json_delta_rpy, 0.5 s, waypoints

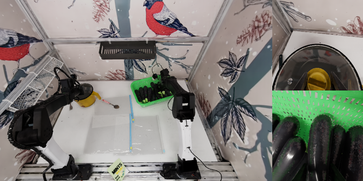R 580 -233 59, 44 23 -87, 46 -89 0, 38. L 513 370 155, 80 10 -59, 12 -99 0, 40. Camera -52 -58 795, 64 0 -77, -1 -100 -1

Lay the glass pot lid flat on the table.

{"right": {"position": {"x": -0.7, "y": -0.8, "z": -2.6}, "rotation": {"roll": 0.1, "pitch": 0.5, "yaw": -0.2}, "grip": 0.29}, "left": {"position": {"x": -0.9, "y": 1.4, "z": -1.8}, "rotation": {"roll": 0.0, "pitch": 0.1, "yaw": 0.0}, "grip": 0.29}}
